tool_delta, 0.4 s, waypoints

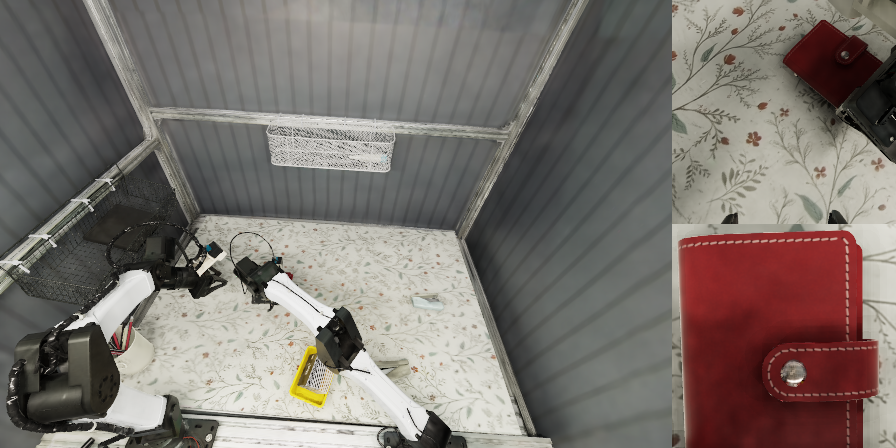R -169 818 465, 6 92 40, 100 -5 -4, 91. L -332 703 456, 52 72 46, 67 0 -74, 40. Camera 843, 2 71 70, 100 -3 0

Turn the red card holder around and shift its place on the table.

R508499505503503501499 L500500500500500500501
